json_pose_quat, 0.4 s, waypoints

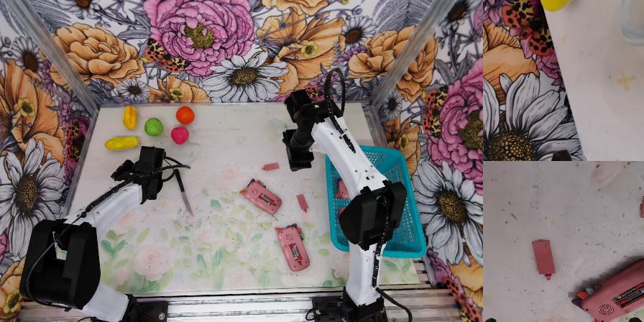R 423 -170 140, 9 7 -99, -99 -9 -10, 80. L 390 371 110, 42 76 -50, -27 -42 -86, 0. Camera 31 6 843, 48 -2 -88, -3 -100 1
{"right": {"position": [0.423, -0.170, 0.140], "rotation": [0.054, -0.739, 0.671, -0.011], "gripper": 0.080}, "left": {"position": [0.390, 0.371, 0.110], "rotation": [0.485, -0.836, 0.231, -0.116], "gripper": 0.000}}

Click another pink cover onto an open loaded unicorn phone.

{"right": {"position": [0.455, -0.116, 0.120], "rotation": [0.090, -0.760, 0.642, 0.032]}, "left": {"rotation": [0.486, -0.834, 0.233, -0.116]}}
